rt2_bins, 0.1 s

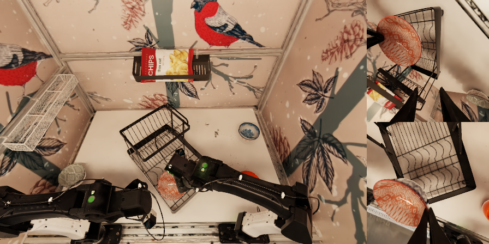R 162 -69 194, 33 19 -92, 38 -92 -6, 4. L 115 94 233, 57 -18 -80, -45 75 -49, 39. Camera -107 -75 882, 64 1 -77, 0 -100 -2

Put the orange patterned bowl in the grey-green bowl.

0 128 128 127 128 129 128 255 127 124 128 129 127 125 147
